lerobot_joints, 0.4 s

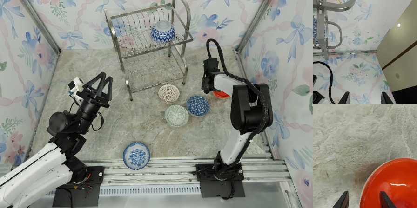R joints 4 107 67 -22 23 12, 432 -341 52, 44 -36 -82, -30 -92 25, 39. L joints -36 43 23 45 -5 -95, 251 137 369, 78 -48 40, -27 32 91, 37. Camera -105 -19 836, 48 -2 -88, -2 -100 1
{"right_j1.pos": 4.4, "right_j2.pos": 107.1, "right_j3.pos": 66.6, "right_j4.pos": -21.5, "right_j5.pos": 22.7, "right_j6.pos": 11.8, "right_grip.pos": 42, "left_j1.pos": -35.7, "left_j2.pos": 43.4, "left_j3.pos": 23.0, "left_j4.pos": 44.8, "left_j5.pos": -4.8, "left_j6.pos": -94.9, "left_grip.pos": 40}

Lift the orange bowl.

{"right_j1.pos": 4.3, "right_j2.pos": 107.2, "right_j3.pos": 66.6, "right_j4.pos": -21.2, "right_j5.pos": 22.5, "right_j6.pos": 11.7, "right_grip.pos": 36, "left_j1.pos": -35.7, "left_j2.pos": 43.4, "left_j3.pos": 23.0, "left_j4.pos": 44.8, "left_j5.pos": -4.8, "left_j6.pos": -94.9, "left_grip.pos": 42}
